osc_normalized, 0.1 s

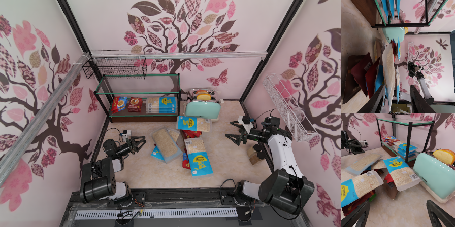R 281 -265 250, 51 80 -32, 84 -54 0, 92. L 277 222 157, 50 -86 -3, 0 -4 100, 40. Camera -123 61 883, 64 0 -77, -2 -100 -1

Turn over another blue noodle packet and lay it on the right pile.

[0.000, 0.000, 0.000, 0.000, 0.000, 0.000, -1.00, 0.000, 0.000, 0.000, 0.000, 0.000, 0.000, 0.13]
